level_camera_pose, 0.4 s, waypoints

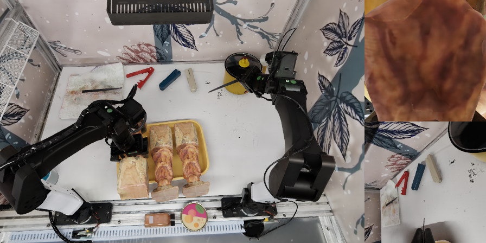R 215 619 541, -45 58 68, 68 72 -16, 1. L -164 749 286, 17 97 -15, 97 -15 17, 77. Camera 883, 1 86 50, 100 -1 0
R554655385455558568568572484001 L459687322517597485597485517077

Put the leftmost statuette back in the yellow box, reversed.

R554655385455558568568572484000 L459696318517596478598486517036
